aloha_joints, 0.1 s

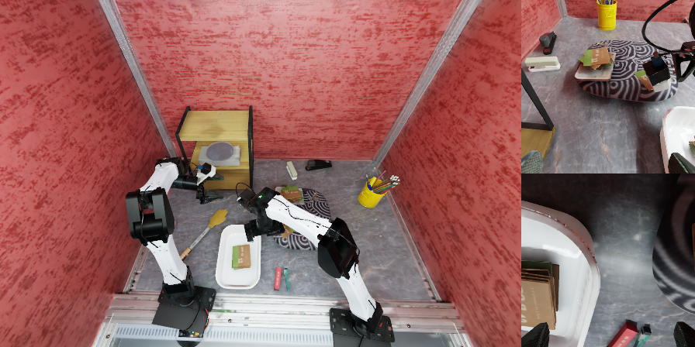R joints 56 127 115 -79 -2 34, 229 53 96, -4 -1 -100, 39 -92 -1, 86. L joints 17 108 86 -76 69 99, 362 249 205, 22 -91 -36, -97 -23 -1, 87. Camera -118 13 883, 64 10 -76, 14 -99 -1
[0.304, 1.887, 1.508, -1.328, 1.204, 1.731, 0.99, 0.980, 2.223, 2.005, -1.377, -0.035, 0.593, 0.99]

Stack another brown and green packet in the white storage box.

[0.304, 1.887, 1.508, -1.328, 1.204, 1.731, 1.00, 0.901, 2.123, 1.911, -1.338, -0.022, 0.367, 1.00]
